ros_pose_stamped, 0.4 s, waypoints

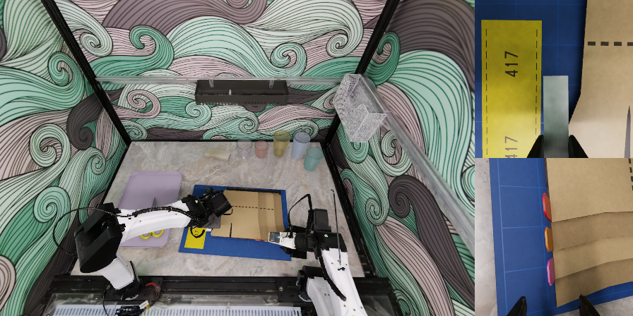R 148 -233 77, 31 48 -82, 95 -13 28, 43. L 235 50 76, 40 0 -92, -4 -100 -1, 19. Camera -127 -68 887, 65 1 -76, 1 -100 0
right_pose: {position: {x: 0.1484, y: -0.2331, z: 0.0772}, orientation: {x: -0.694, y: -0.656, z: -0.289, w: 0.071}}
right_gripper: {position: 0.0427}
left_pose: {position: {x: 0.2352, y: 0.0496, z: 0.0758}, orientation: {x: -0.979, y: 0.022, z: -0.202, w: 0.003}}
left_gripper: {position: 0.0185}

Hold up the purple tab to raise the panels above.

right_pose: {position: {x: 0.1612, y: -0.2161, z: 0.0335}, orientation: {x: -0.674, y: -0.688, z: -0.268, w: 0.026}}
right_gripper: {position: 0.0421}
left_pose: {position: {x: 0.2393, y: 0.1044, z: 0.0720}, orientation: {x: -0.977, y: 0.030, z: -0.209, w: -0.010}}
left_gripper: {position: 0.0121}
